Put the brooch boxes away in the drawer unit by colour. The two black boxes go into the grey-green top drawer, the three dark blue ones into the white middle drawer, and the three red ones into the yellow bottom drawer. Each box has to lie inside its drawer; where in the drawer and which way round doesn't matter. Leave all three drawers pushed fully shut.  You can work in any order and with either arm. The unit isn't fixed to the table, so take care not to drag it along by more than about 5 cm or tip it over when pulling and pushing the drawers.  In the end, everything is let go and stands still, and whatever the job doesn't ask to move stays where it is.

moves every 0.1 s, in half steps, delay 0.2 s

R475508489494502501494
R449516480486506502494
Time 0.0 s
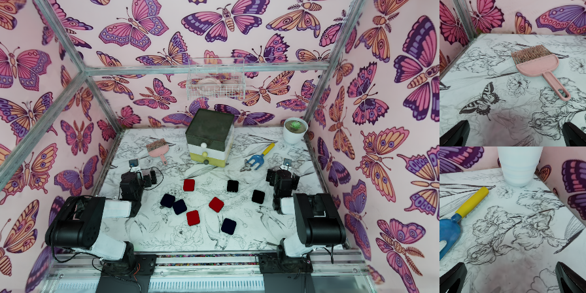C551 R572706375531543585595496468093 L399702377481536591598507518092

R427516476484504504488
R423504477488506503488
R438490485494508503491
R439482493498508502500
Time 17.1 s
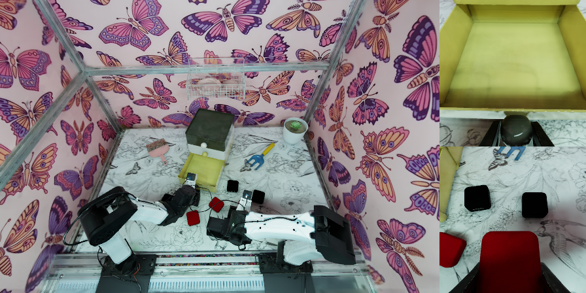C551 R520697325520569569596502471055 L466716360524556579596500471029

hold
hold
L483500474489496509540
L464500452480490516540
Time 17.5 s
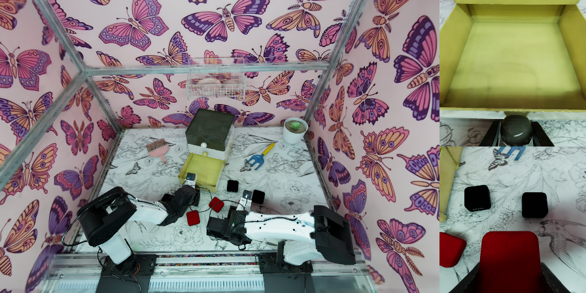C551 R520697325520569569596502471055 L466716360524556579596500471029

L456490435472478517532
L444492434466464520508
L449496439462456518500
L455492445462452516500
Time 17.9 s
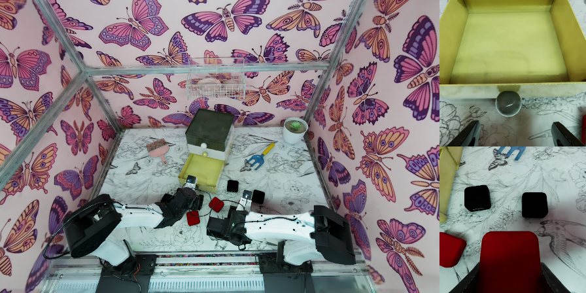C551 R520697325520569569596502471055 L465713351522564573595501470073

L458492448461450513500
L462492450463450510500
L464496452463450508500
L470502451463452508500
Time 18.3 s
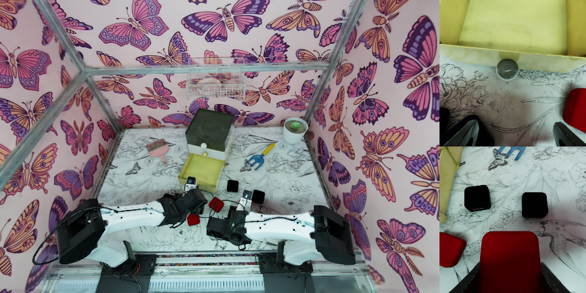C551 R520697325520569569596502471055 L465710342510578562599501483074

L476510450459454507500
L478514450458456505500
L483516454460458503500
L489516455464460500500
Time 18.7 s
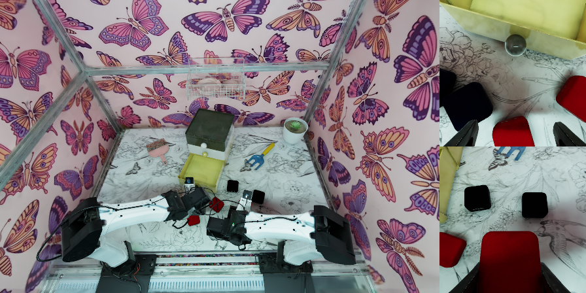C551 R520697325520569569596502471055 L465707335501588548600499500074

L488516469474468501500
L492520479478472501500
L495524489482474500500
L498522496486478502500
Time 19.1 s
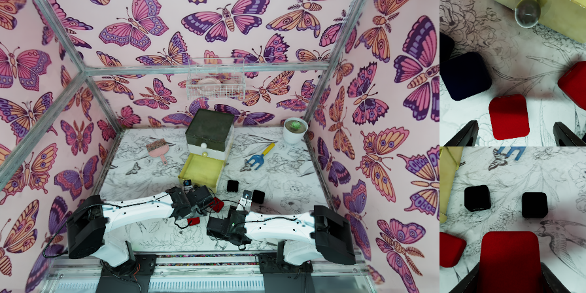C551 R520697325520569569596502471055 L466708329499594533599496514074

L496522502492482503500
L493520505496486504500
L489524509499486506500
L487528510499488508500
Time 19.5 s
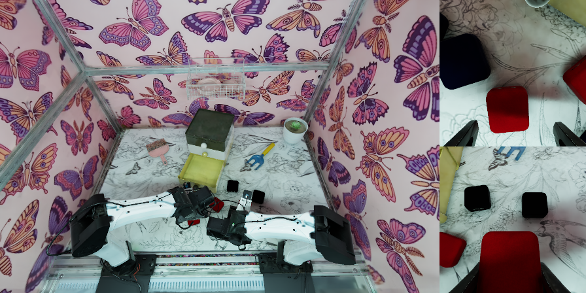C551 R520697325520569569596502471055 L466710326499596527598496519074

L485534510499488508500
L483530508499490510500
L481526508499490510500
L483520508499490508500
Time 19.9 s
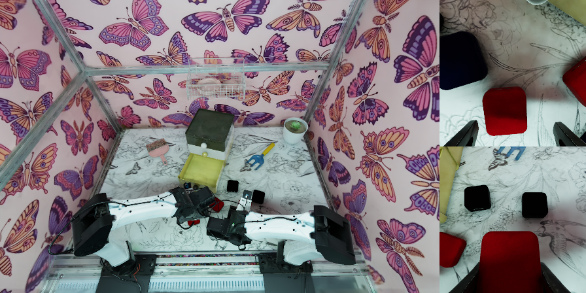C551 R520697325520569569596502471055 L467712326499596526598495520074

L483518508499490508500
L483520508499490508500
L481518508499490510500
L481516508499490508500
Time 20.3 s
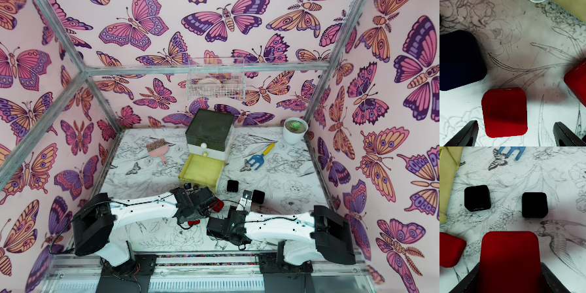C551 R520697325520569569596502471055 L467713326499597526598495520074

L485510508501492506500
L489502505502496504500
L492500503
L494500503
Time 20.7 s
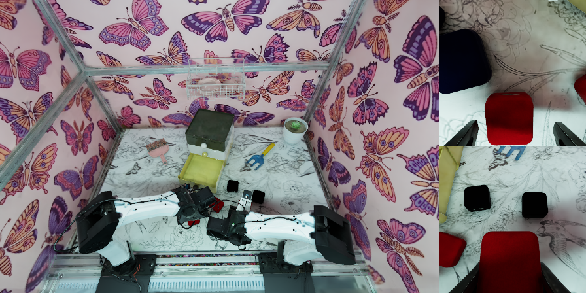C551 R520697325520569569596502471055 L466715327496597525597498524074

hold
hold
hold
hold
